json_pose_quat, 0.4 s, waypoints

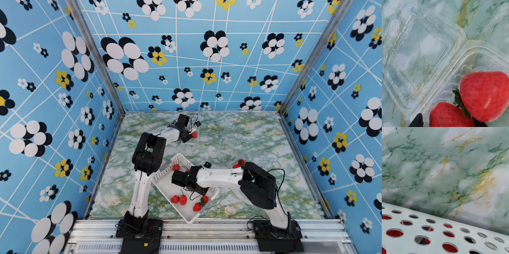R 196 27 26, 33 -19 -93, -50 -86 0, 36. L 523 103 32, 55 -21 -80, -76 -53 -38, 48. Camera -117 71 885, 63 1 -77, 0 -100 -1
{"right": {"position": [0.196, 0.027, 0.026], "rotation": [0.052, 0.947, -0.255, 0.186], "gripper": 0.036}, "left": {"position": [0.523, 0.103, 0.032], "rotation": [0.052, -0.819, 0.482, -0.308], "gripper": 0.048}}

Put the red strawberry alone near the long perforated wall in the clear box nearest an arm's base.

{"right": {"position": [0.186, 0.037, 0.066], "rotation": [0.052, 0.947, -0.257, 0.185], "gripper": 0.032}, "left": {"position": [0.513, 0.103, 0.062], "rotation": [0.054, -0.819, 0.482, -0.307], "gripper": 0.047}}
